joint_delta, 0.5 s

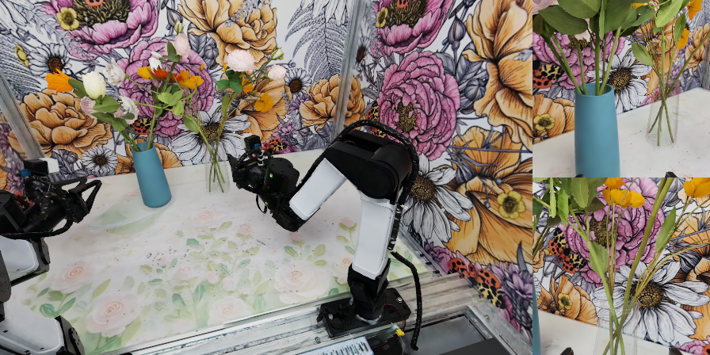R joints 36 96 32 77 16 -9, 383 -85 247, 92 33 22, 31 -95 8, 53. L joints 22 74 21 61 57 -8, 338 286 244, 82 -57 8, -58 -82 2, 45. Camera -284 7 633, 80 -20 -57, -25 -97 0

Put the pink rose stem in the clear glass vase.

R501500500511506498501 L500500500500500500501
